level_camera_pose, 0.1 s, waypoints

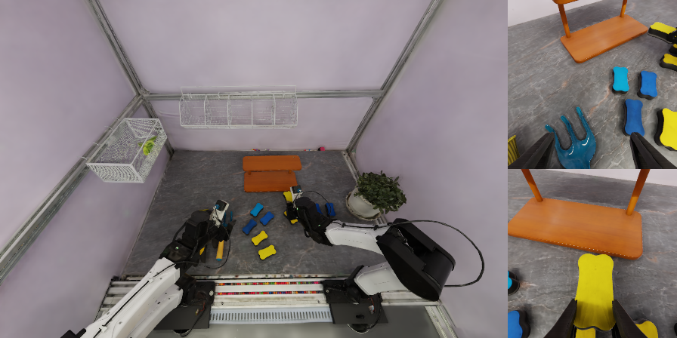R 173 719 387, -20 55 81, 97 1 24, 32. L -118 673 290, 42 57 71, 86 1 -51, 77. Camera 794, 0 77 64, 100 0 0
R543680347480555581597501524032 L470668323542557571586501449077

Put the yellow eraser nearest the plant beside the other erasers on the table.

R538680327452559565580500559014 L456666335521558579597500475089
